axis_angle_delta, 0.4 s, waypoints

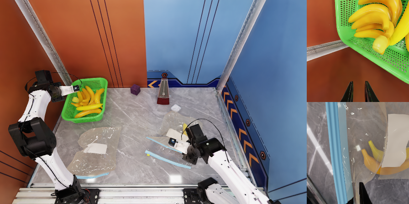R 177 -223 116, 29 19 -94, 89 -40 20, 7. L 505 479 221, 65 21 -73, -70 -21 -68, 18. Camera -132 -63 880, 65 0 -76, 0 -100 0

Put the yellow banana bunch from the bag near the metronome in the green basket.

right position: 0.0 0.0 0.0; rotation: -0.31 -0.81 0.50 0.1; gripper: 0.0
left position: -0.7 -0.1 3.2; rotation: 0.47 -0.88 0.00 2.6; gripper: 1.9
